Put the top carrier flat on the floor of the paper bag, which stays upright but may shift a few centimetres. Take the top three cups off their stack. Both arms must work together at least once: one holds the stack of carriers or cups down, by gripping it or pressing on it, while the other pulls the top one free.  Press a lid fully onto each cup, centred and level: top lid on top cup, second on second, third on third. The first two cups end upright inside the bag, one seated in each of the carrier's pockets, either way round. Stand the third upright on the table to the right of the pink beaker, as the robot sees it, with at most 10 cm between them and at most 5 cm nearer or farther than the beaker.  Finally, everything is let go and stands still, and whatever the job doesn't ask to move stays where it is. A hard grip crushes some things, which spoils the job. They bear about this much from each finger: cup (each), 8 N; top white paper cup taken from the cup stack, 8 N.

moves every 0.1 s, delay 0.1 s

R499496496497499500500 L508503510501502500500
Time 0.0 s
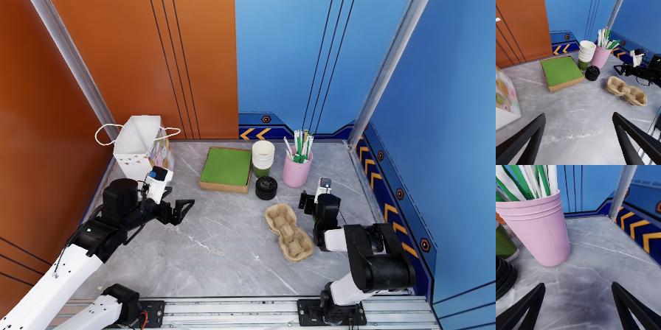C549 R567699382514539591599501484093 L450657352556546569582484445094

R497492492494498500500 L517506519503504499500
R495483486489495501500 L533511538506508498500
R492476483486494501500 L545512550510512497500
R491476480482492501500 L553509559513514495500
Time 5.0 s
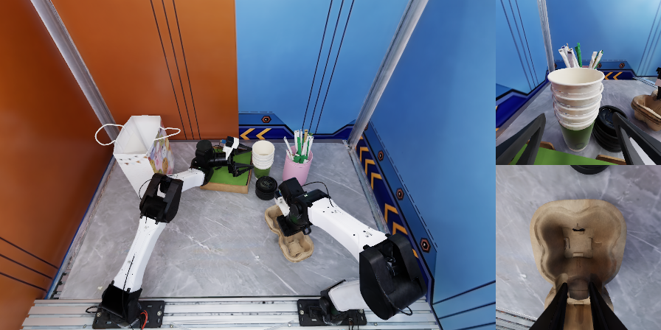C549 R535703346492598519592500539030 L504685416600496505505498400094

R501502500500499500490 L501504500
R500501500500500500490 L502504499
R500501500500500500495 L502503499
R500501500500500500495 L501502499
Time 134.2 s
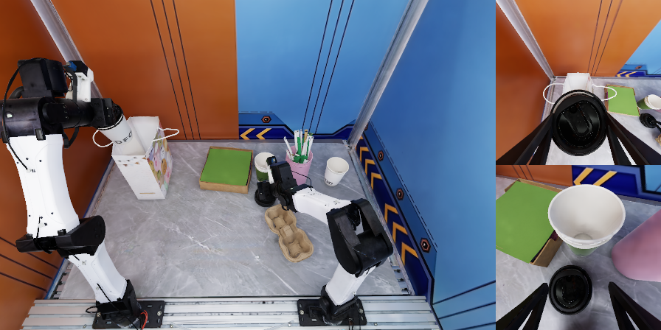C549 R522698391480570568596500528084 L401607387496559581600499505069

hold
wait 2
R498501493
R495501487
R494501481
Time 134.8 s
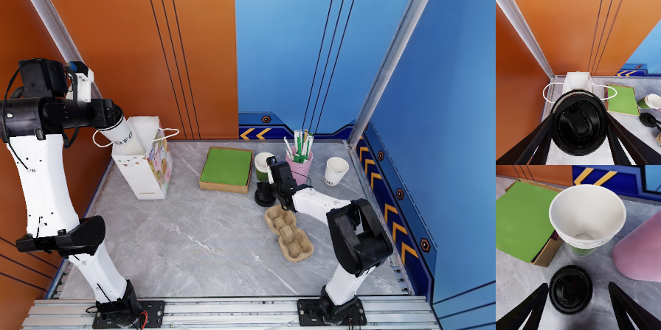C549 R521698391480570568596500528084 L401607387496559580600499505069

R495501477
R500500483
R503500490
R506501494
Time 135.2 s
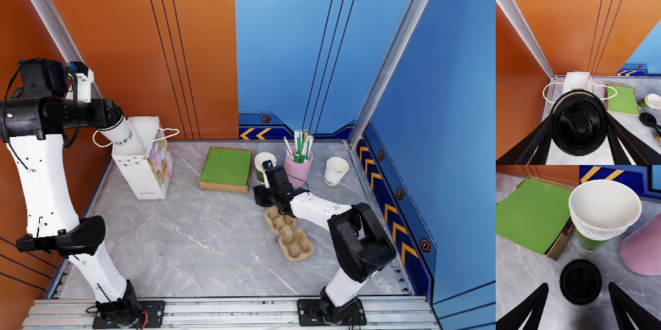C549 R518698387479570568596501529084 L401607387496559580600499505069

R506503495
R506503494
R505502496
R503500498
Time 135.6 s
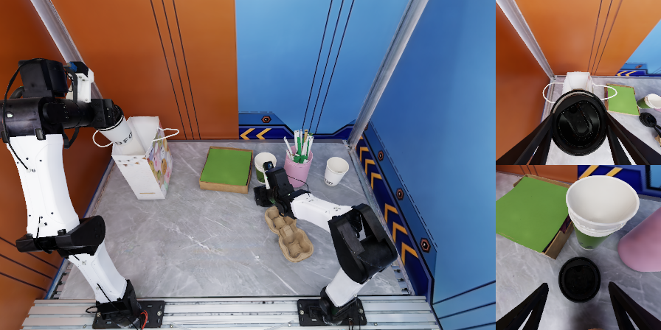C549 R519698385480570568596500528084 L401607387496559580600499505069

R502498500
hold
hold
hold
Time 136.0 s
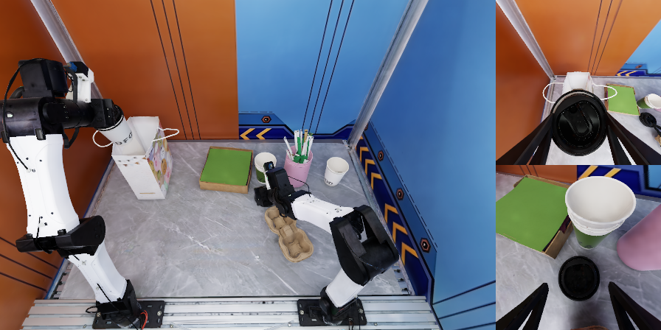C549 R519698385480570568596500528084 L401607387496559580600499505069

hold
R499505503500498500500 L499497510503500500500
R498510506500496500500 L499494519506500500500
R497517510500493500500 L498499531507500500500
R496525513499491499500 L497505540506500500500
R495530510498491499500 L497515542503500500500
R494529507499493499500 L497517541502500500500
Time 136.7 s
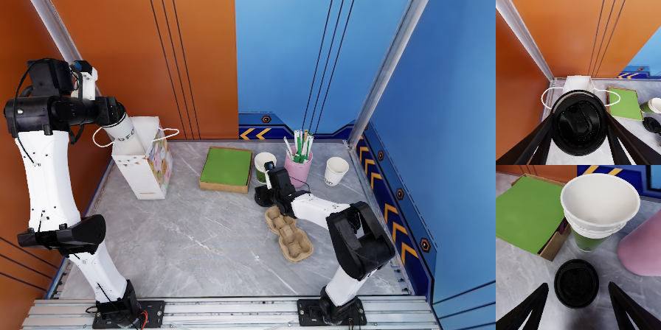C549 R519701388479570568595500530084 L400610394496558581600499505069

R493521505500494500500 L499526537498500500500
R494515504500495500500 L500532535495500500500
R495510504500496501500 L501537533493500500500
R496508502500497500500 L501539532493500500500
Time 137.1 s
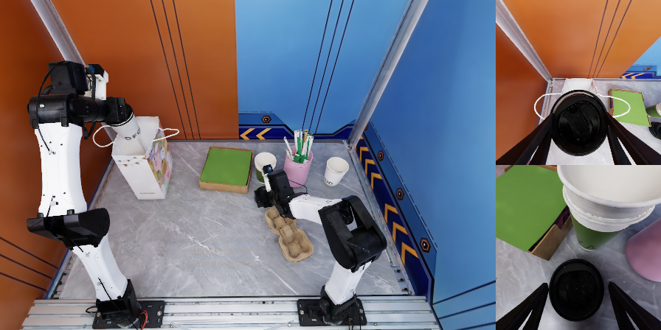C549 R519706389477570567594500533084 L399619404497562578600499504069

R497509501499497500500 L500536532495500500500
R498511500498497500500 L500532533496500500500
R498511500498497499500 L499532533497500500500
R498511500498497499500 L499535533497500500500
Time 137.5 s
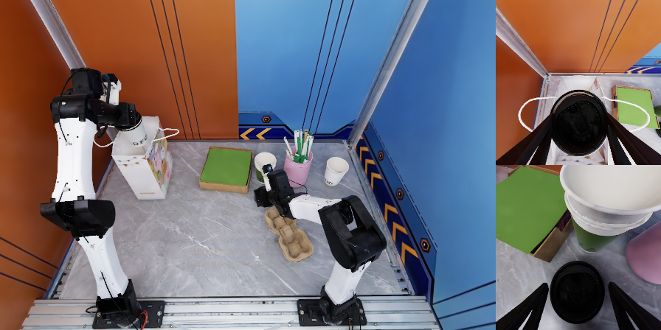C549 R518706389476569568594500533084 L399632413498569573600499504069

R499509500498497499495 L500536529497500501500
R499505500499498500495 L500534529
R499501501500499500490 L500537529500500501500
R499499501500500500490 L500540528
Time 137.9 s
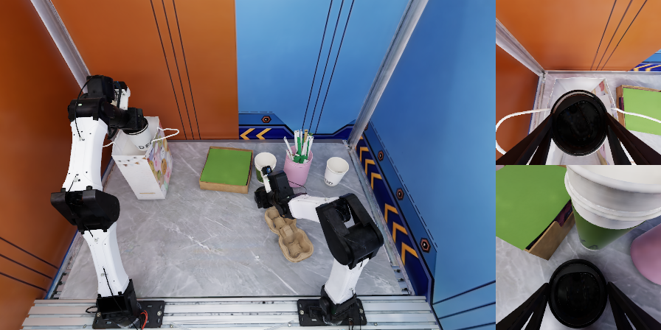C549 R518708389475571566594500535079 L399644421498573569600499504069

R499500500500500500490 L500539525502499501500
R499499500500500500490 L500538522502499501500
R501499503500500500490 L501529517504500501500
R503499506500500500490 L501521515505500501500
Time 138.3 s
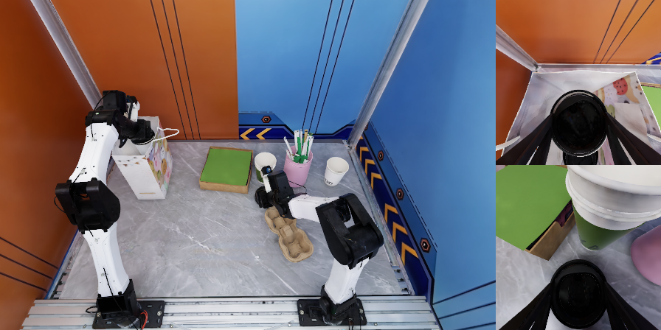C549 R518708389475571566593500536068 L398662426498577564600499504069

R506499511500500500495 L501517510505500500500
R508498515500500500495 L501511507505500500500
R507498516500500500495 L502506503504500500500
R505498515500500500505 L502499500503500500500
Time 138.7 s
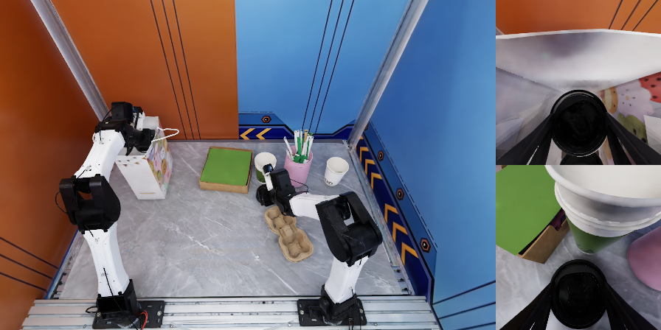C549 R520708392475570567593500535067 L398674427498578562600499504069

R501498514 L502490500504500500500
R498498514 L502486500504500500500
R498498511 L503485500504500500500
R499498508 L503485500504500500500
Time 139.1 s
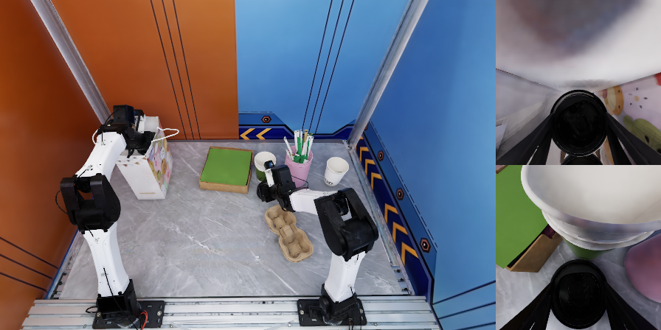C549 R520708396474569567593500536067 L398677427498579562600499504069

R500499504 L502485500504500500500
R501499503 L502485500504500500500
R501498501 L502486499504500500500
R501498500 L502488499503500500500
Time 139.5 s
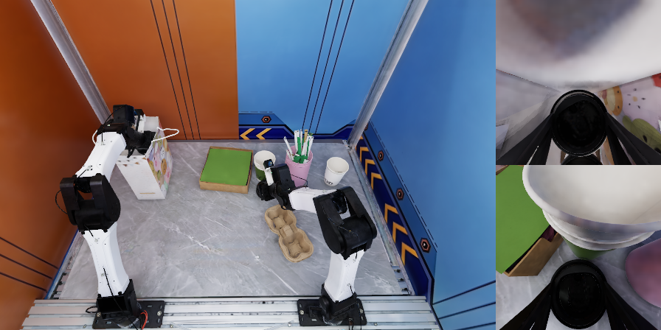C549 R520708397474569567593500536067 L398676428498578563600499504069

R501494499 L502492500
R500492498 L501498501
R500487498 L500502501
R500482497 L499502501
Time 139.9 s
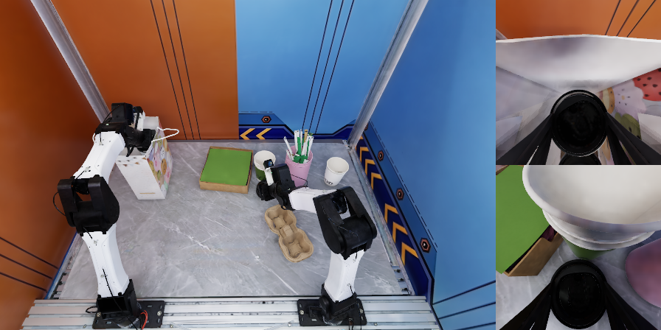C549 R520708397474570567593500536067 L399673427498576565600499504069

R501476497 L499502500
R500471497 L499502500
R499468499 L499502500
R499469500
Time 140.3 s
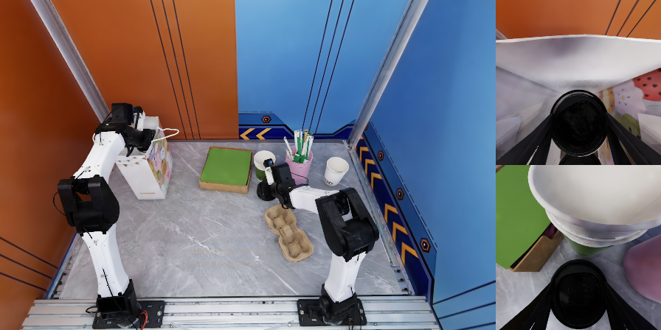C549 R520706396475572565593500536067 L399673427498576565600499504069

R499475500
R499481500 L499502500
R499483501
R499483501
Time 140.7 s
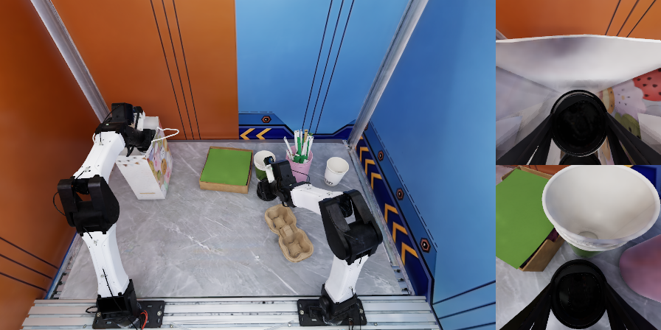C549 R520704396475572565593500536067 L399673427498576565600499504069

R499482502
R498482503
R499483503
R499488502
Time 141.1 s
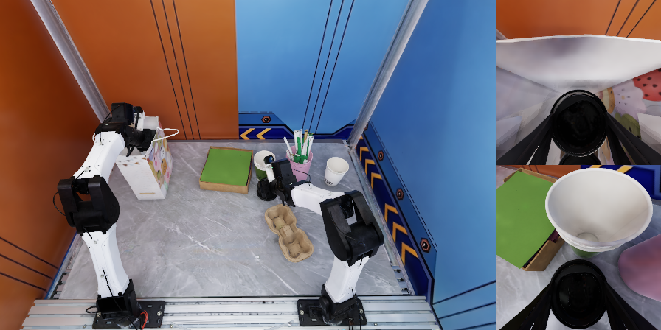C549 R520701396474571565593500536067 L399673427498576565600499504069

R501496500
hold
R500502500
hold
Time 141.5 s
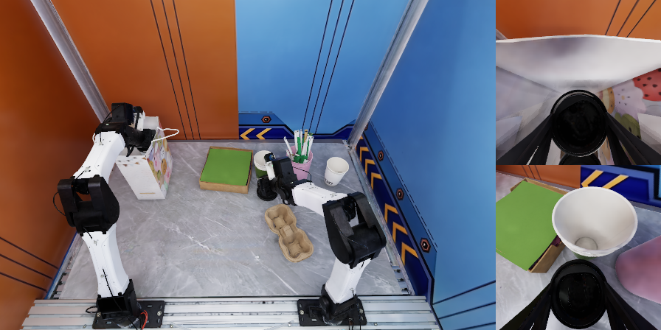C549 R520699396474570566593500536067 L399673427498576565600499504069

hold
R503493491 L500503500
R506485482 L500506500
R518473468500504500500 L500510501
R530468457499507500500 L501515501
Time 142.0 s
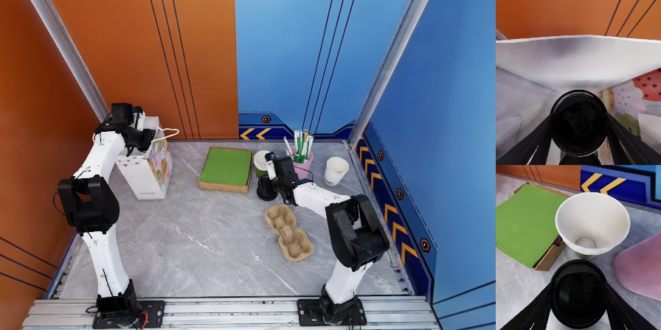C549 R521695394474569567593500536067 L399673427498576565600499504069

R548475454497512499500 L500520500
R560485457495516498500 L500522500
R573497463493520498500 L500521501
R577503467492522498500 L500518502
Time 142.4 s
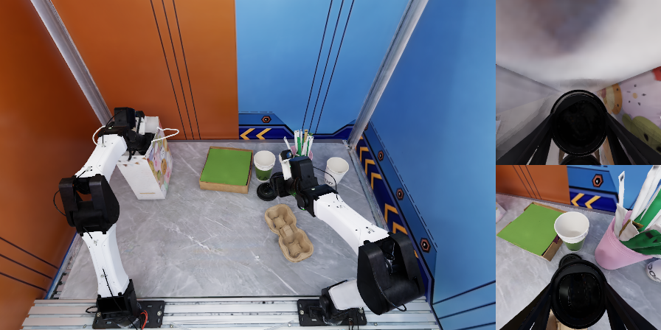C549 R534679383480565574597501526067 L399678427499578563600499504069

R576507478492522498500 L500517502
R573507489492521499500 L500516502
R570510507492520499500 L500510502
R567507522494519500500 L500508502
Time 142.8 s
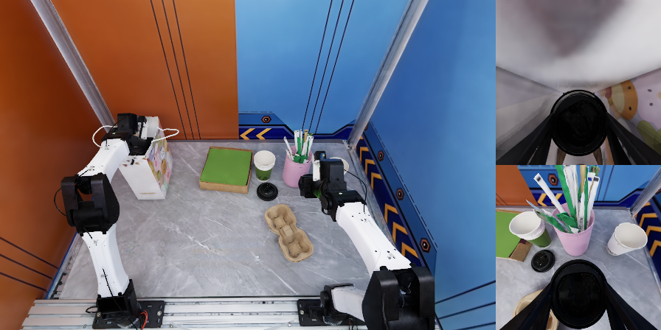C549 R559676378499567574600501501067 L399684427499577563600499504069

R559503537497515500500 L500505501
R553504542498512500500 L500504500
R542506544499508500500 L500504499501500500514
R534507546500504499500 L500503499500500500507
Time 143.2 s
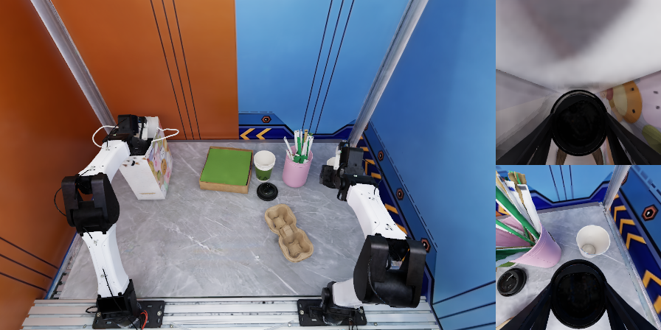C549 R580677389513571570598501481067 L399685428498577564600499504071

R522507537 L500503499
R515506529 L500503498
R507505516 L500503499
R503503510 L500502498
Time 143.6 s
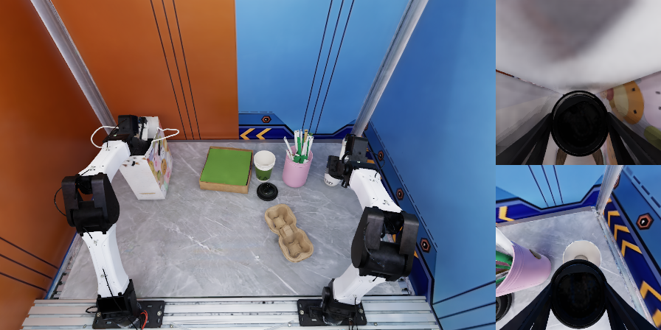C549 R587678399516571568597500477067 L399685428498576565600499504076

R502504507 L500499497
R501504506 L500495497
R501504506 L501489497
R502504506 L501483497
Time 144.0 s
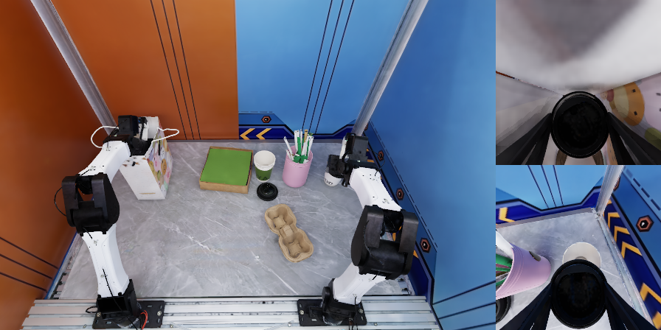C549 R587678400516571569597500477067 L399685428498576565600499504076

R502504505 L500481498
R501503504 L500480499
R500500502 L500486499
L500490499
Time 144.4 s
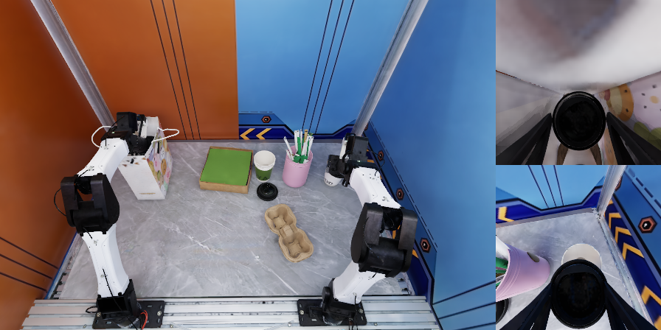C549 R588679401516571569598500478067 L399682428499577564600499504076

L500491499
L500490500
L500490501
L500490501
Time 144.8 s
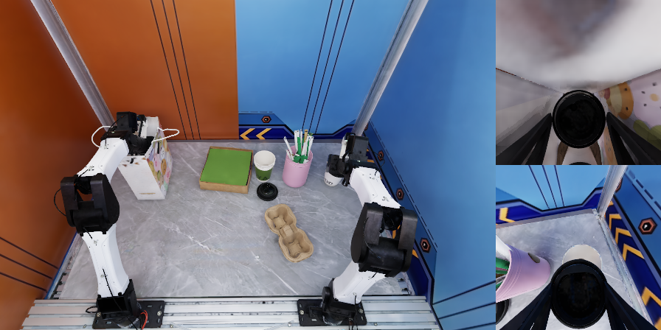C549 R588679401515570570598500479067 L399682427499577563600499504076

L500491501
L500495501
L500498500
L500498500
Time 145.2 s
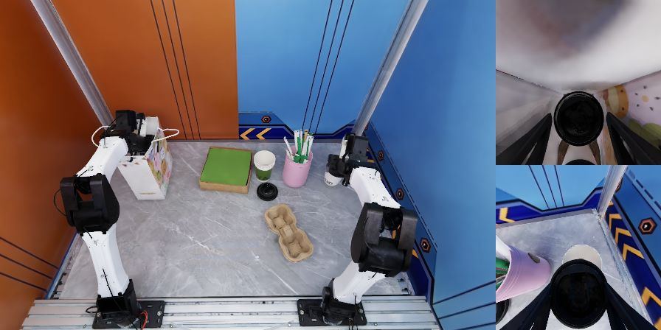C549 R588679401515570570598500479067 L399680428499577564600499504076

hold
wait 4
R502502504 L500498500501499500495
R504503508 L500497500501499500495
R507506516500501501500 L500495500501500500490
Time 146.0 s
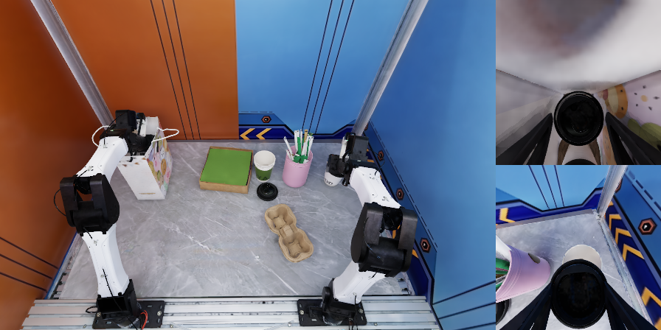C549 R588679402515570570598500479067 L399680427499577564600499504073

R510510522 L500493500501500500490
R511512524 L500481497501500500490
R511511524500502500500 L501471493501500500490
R508506516 L501457486500500500490
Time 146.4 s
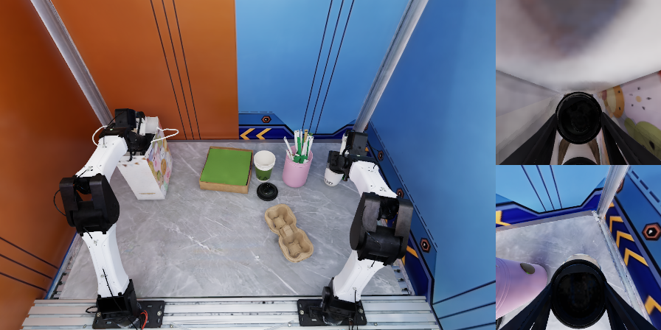C549 R590681408516571569598500478067 L399677428499577564600499504058

R505503509 L502447478500500500490
R504501503 L502443469499500500490
R503501502 L502445462498500500490
R503502502 L502453455497500500490
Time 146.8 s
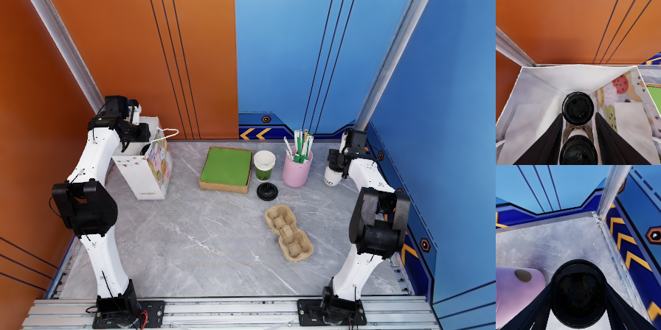C549 R591683411516571569598500478067 L400660424498574567600499504043

R503503502 L502460451495500500494
R503505501 L502466450495500500500
R503508501 L501466452495500500500
R503512501 L499475462495500500500
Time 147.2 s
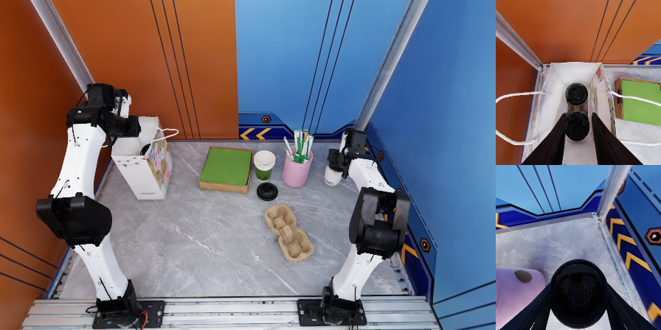C549 R591682411516570569598500478067 L401643411498574567600499504035

R503517500 L498484471496500500500
R502519498 L497498482495500500500
R502521497 L497508489494500500500
R502518496 L497508495496500500500
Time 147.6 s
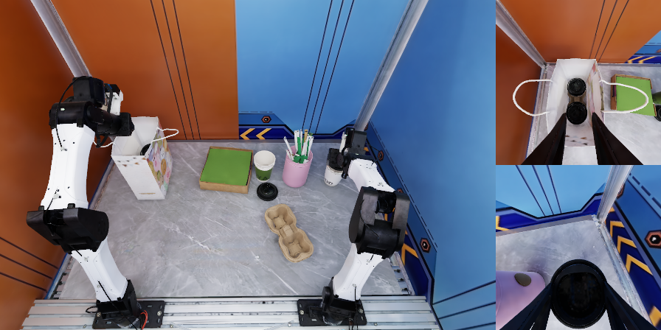C549 R591682412516569571598500478067 L401635403498574567600499504035

R502516496 L496507498497500501500
R502515496 L496506499
R502515496 L496506499
R502515495 L497506500
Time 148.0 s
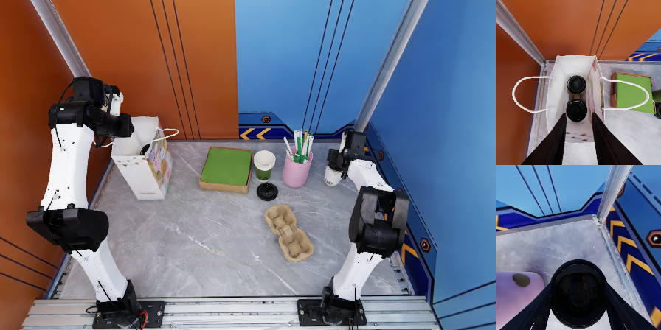C549 R591683413516569571597500478067 L401636402498575566600499504035

R501513496 L498505500
R501509497 L499505500
R501503499 L500505501
R500504498 L500504501
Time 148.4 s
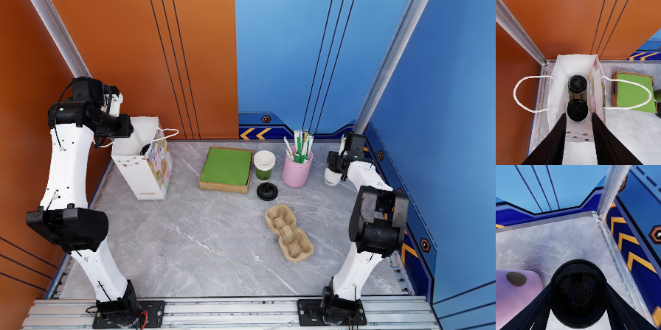C549 R592686412516570570597500477067 L401636401498576565600500504035

R500503498 L500503501
R500503498 L500502501
R500503498
R500503498
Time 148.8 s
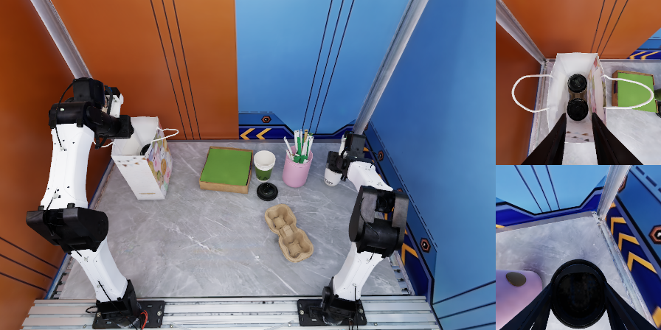C549 R592686412516569570597500477067 L401637401498576565600500504035

R500503499
R499503499
R499503499
R499503499
R499504499 L500498494500500500507
R499505499 L500496486500500500507
R499507499 L500492470500500500520
R499510499 L501483456502500500517
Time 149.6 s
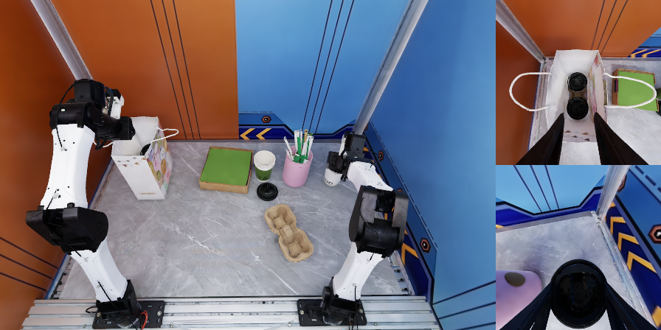C549 R592686412517570570597500477067 L400639400498578562600499504046

R499510499 L501473446504500500525
R499508500 L502470444505500500517
R499507499 L503477447503501500523
R499507499 L503486451500501499515
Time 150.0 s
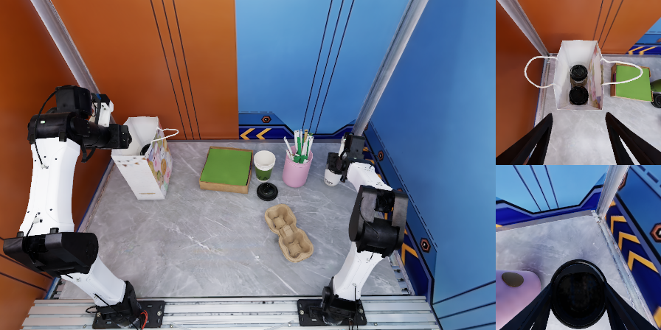C549 R592687412517569570597500477067 L400632385496576565600500505078

R499507499 L503494463498501499512
R499507499 L503498472498501499506
R499506499 L504501483
R499505498 L504502490
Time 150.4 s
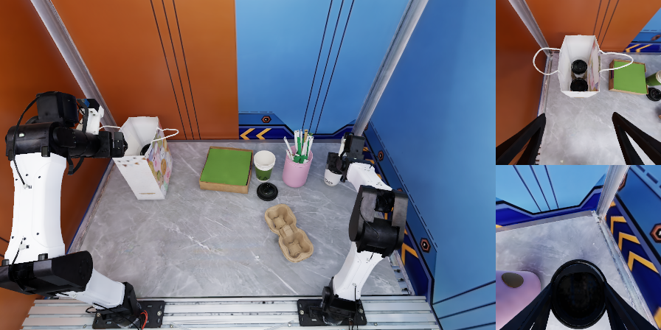C549 R592687412517569570597500477067 L400629374496575566600500506094

R499503498 L503501494
R499502498 L503500495
R499502498498499501519 L503500495
R499502498498499501519 L503499495
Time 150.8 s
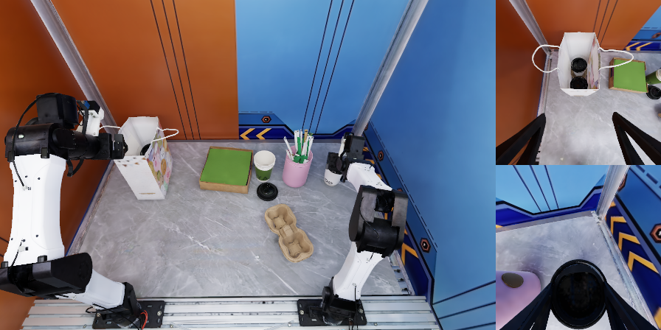C549 R592688412517569570597500477070 L400629373497576565600500505094

R499501499499499501512 L502499495
R497501498 L502498496
R498499498 L501499497
R498498498
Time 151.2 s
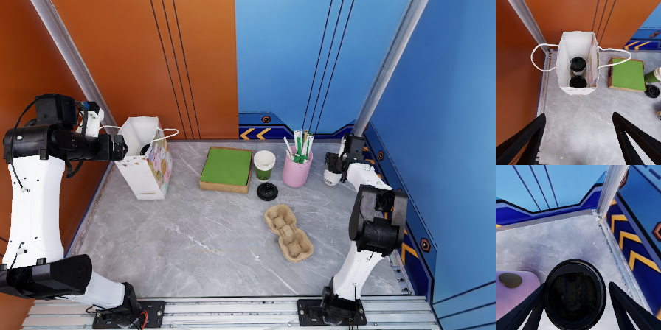C549 R592688412516570570597501477085 L401629372497576565600499505094

R499498498
R500498499
R500498499
R500498499
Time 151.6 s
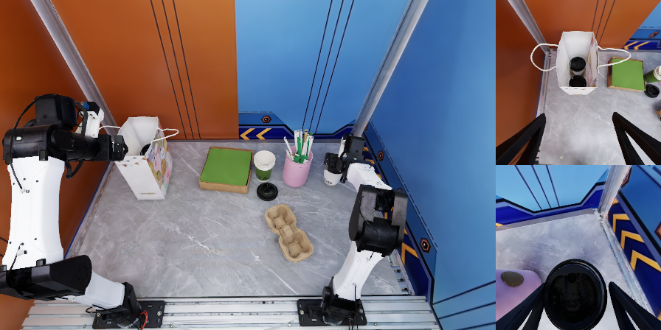C549 R592689412515570570597501478085 L401629372498576565600499504094

R501491499
R501486499
R501474499
R501462501
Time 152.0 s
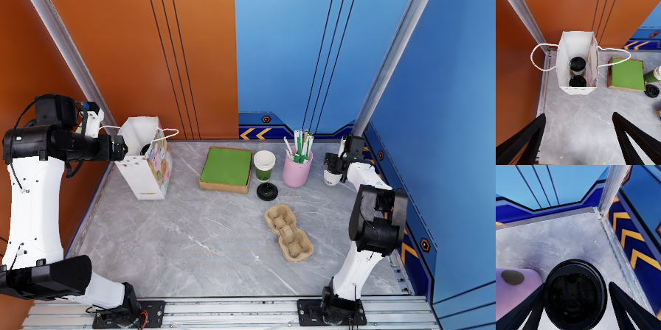C549 R591689411515572568597502478085 L401629372498576565600499504094

R499454492503500498500
R497447484506501497500
R494446470508501497507
R492447461509500497507
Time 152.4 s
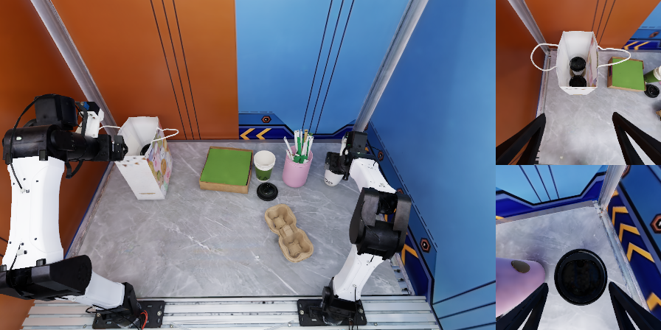C549 R590683406514576564597501477086 L401629372498576565600499504094

R493459466508500498506
R495469477507500498500
R498478493507500498500
R500484500506500498500
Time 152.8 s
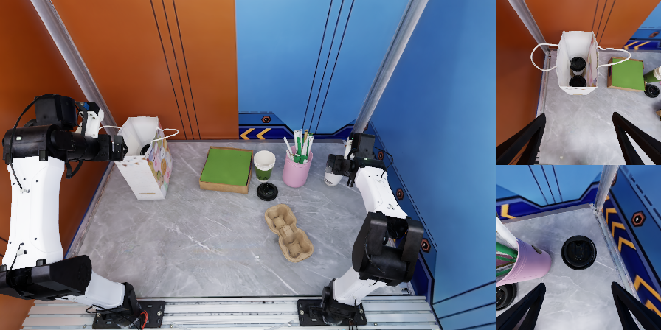C549 R588674394515574565597501477092 L401629372498576565600499504094

R501483504507500498500
R501481506508500498500
R502480507508500498500
R502479507508500498500
